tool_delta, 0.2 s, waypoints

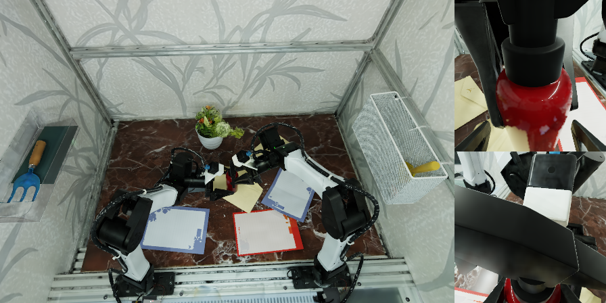R 14 779 413, -90 38 -23, -25 1 97, 43. L 5 822 415, 98 18 3, 3 1 -100, 82. Camera 968, 0 83 56, 100 1 0

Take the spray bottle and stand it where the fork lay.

R500500500500500500485 L500500500500500500501
